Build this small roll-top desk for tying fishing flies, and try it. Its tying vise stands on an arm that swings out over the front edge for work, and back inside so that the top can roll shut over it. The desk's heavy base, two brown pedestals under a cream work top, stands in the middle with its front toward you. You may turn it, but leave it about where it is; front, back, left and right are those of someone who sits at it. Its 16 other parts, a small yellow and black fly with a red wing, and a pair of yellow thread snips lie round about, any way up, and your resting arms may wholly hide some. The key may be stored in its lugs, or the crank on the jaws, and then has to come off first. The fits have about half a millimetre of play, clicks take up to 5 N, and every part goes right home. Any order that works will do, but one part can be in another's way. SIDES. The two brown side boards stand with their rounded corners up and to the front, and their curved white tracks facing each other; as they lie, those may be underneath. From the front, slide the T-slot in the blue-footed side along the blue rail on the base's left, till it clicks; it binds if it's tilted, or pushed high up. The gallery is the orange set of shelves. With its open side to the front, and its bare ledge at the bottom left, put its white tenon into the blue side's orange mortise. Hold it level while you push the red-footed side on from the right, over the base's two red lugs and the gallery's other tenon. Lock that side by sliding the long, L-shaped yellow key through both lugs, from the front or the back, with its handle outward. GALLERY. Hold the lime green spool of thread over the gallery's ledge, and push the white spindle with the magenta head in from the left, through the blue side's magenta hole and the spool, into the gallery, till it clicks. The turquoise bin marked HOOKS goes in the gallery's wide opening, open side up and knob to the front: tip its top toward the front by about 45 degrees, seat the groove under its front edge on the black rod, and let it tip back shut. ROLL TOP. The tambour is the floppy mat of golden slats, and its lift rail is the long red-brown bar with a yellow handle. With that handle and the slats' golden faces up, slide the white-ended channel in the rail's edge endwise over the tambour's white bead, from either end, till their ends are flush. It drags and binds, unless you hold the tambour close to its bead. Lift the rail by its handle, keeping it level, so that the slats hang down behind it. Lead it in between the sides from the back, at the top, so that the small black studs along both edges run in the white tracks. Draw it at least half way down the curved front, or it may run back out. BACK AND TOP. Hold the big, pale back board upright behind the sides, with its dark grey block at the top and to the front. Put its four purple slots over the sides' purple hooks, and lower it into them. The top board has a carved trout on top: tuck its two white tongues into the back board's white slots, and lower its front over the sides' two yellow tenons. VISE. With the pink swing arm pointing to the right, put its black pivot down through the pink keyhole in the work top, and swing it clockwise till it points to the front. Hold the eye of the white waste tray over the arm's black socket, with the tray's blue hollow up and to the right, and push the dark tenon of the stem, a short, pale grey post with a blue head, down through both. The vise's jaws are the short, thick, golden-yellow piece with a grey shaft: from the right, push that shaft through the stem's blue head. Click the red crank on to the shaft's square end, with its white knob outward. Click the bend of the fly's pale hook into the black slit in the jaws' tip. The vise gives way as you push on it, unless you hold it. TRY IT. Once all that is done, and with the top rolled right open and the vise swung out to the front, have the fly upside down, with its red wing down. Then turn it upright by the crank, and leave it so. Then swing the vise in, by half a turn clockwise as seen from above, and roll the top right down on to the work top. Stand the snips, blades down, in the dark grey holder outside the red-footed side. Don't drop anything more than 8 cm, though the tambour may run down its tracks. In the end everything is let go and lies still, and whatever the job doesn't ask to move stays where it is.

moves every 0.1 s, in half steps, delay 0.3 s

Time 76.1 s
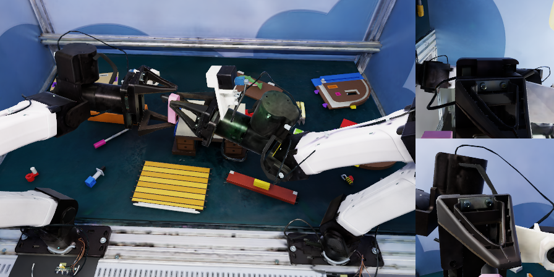C548 R489599365408478532532507595021 L491607366599511495511401503087

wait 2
R521500522
R543500542
R558500555
R538498529500494500490
R530500514498492487490
R532500510496496475490
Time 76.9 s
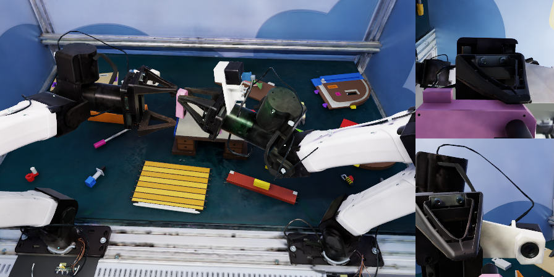C548 R494600372409479537536507593021 L491607366599511494511401503087

R520512529494502462490 L472498501
R497526545493506454490 L446496503
R471552552490504445490 L421492498
R467576557489506441490 L414486485503502500500
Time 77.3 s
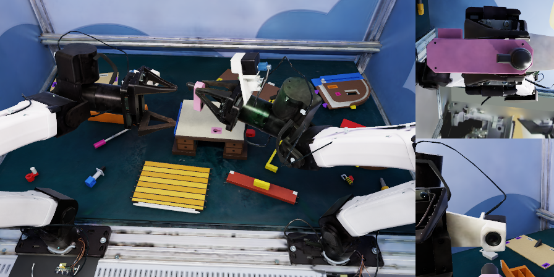C548 R502600377409484539538507592021 L490608366599511494512401503087

R477566541491504454490 L441484476503508500500
R482560541493504454490 L449500470507508501500
R485554543496506453490 L446522470511506502500
R484552550497504449490 L441534482525500509500
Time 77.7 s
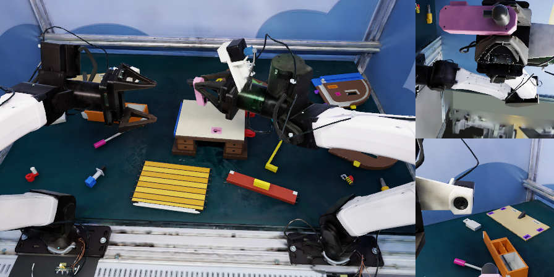C548 R499604385409507542542502591021 L479607369599513499513401502087

R488560549496504445490 L439532493540498512500
R495568541493500442490 L444522487525494517500
R500570535493498442490 L452518478505494524500
R508568526491494441490 L472514459479498524500
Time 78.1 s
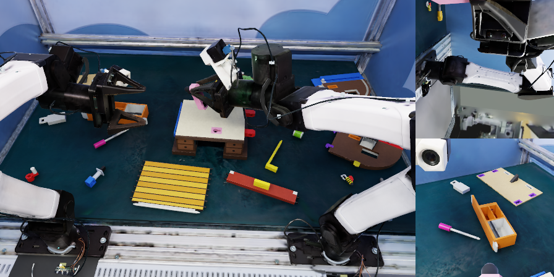C548 R497614392415531543544496590021 L472612370599516499516401498087

R515566519491492441490 L493508448460500520500
R522562512490490442490 L502514456454496524500
R527560506487488443490 L507522463450490528500
R533558500484486443490 L515544481455486538500
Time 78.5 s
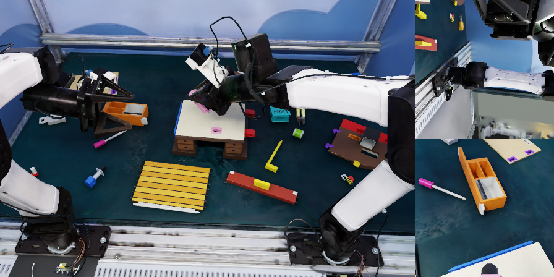C548 R497623397425552541542490590021 L466615368597525503525403497087

R538554494484484443490 L518564498460482545500
R543552488483480444490 L522576514466478550500
R549548482480478444490 L521582527473472554500
R550544478477476445490 L521582533480470558500
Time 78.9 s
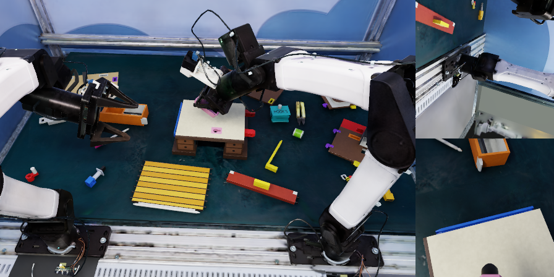C548 R500630398440572534535485593021 L468618363592539500538408512087

R551540473476474446490 L520580534487468559500
R550534472472472448490 L516576536496468558500
R548530471471472449490 L513576536499466558500
R538522475471474455490 L509576535503466559500
